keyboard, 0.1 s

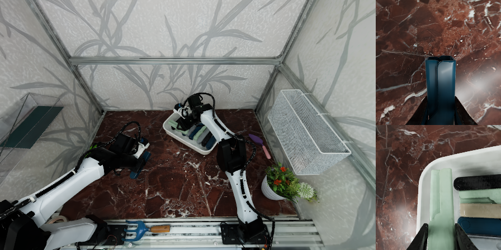R -44 684 557, -61 77 21, 58 25 78, 31. L -227 680 326, 23 90 37, 87 -2 -49, 30. Camera 795, 0 77 64, 100 0 0

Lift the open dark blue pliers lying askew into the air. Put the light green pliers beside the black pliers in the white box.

R> x5 L> x7
